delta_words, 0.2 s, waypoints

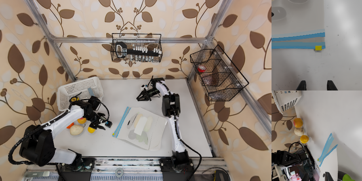R 18 794 555, -88 41 -24, 43 90 -7, 19. L -208 774 319, 42 90 -12, -40 7 -91, 25. Camera 882, 0 78 63, 100 1 0

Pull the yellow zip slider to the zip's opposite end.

R up 3 tipaway 0 open 1 L right 2 up 1 away 1 tipaway 0 close 1
